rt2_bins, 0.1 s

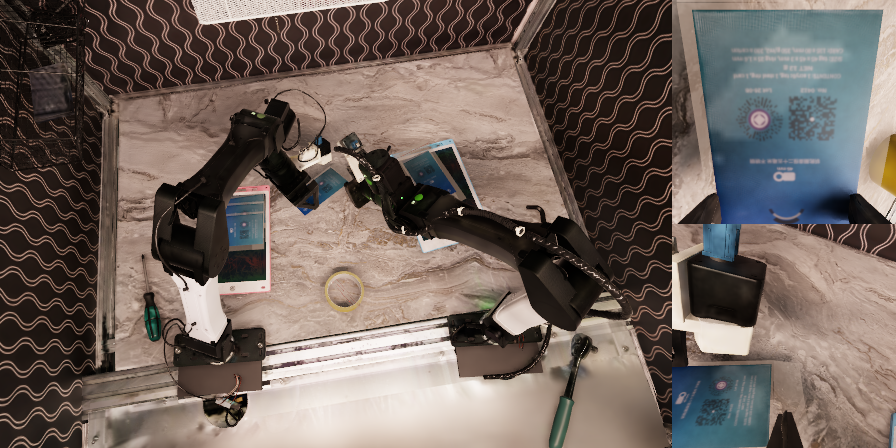R 352 -11 126, 67 42 -61, 55 -84 3, 0. L 317 97 80, -24 -38 -89, -73 -53 43, 75. Camera -25 36 918, 31 -1 -95, -7 -100 -2

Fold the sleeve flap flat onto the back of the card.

0 129 127 126 128 128 128 255 128 128 128 128 128 128 84
